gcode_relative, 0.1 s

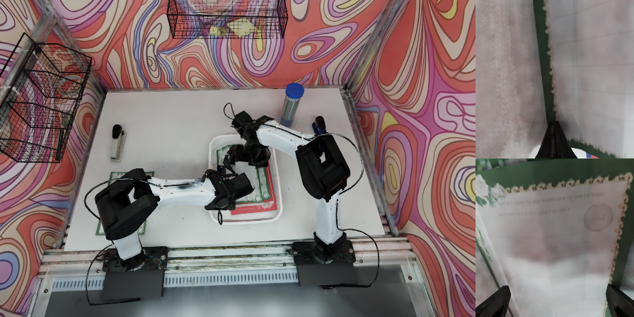R 317 -61 47, -1 18 -98, -2 -98 -18, 90. L 186 31 21, 28 2 -96, -4 -100 -4, 0. Camera -128 -10 900, 49 -3 -87, -3 -100 1

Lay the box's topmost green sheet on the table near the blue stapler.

T1 G91 G1 X-0.1 Y-0.4 Z-1.4 A0.0 B0.0 C0.0 S91.4
T2 G91 G1 X0.0 Y0.0 Z0.0 A0.2 B0.3 C0.1 S0.0
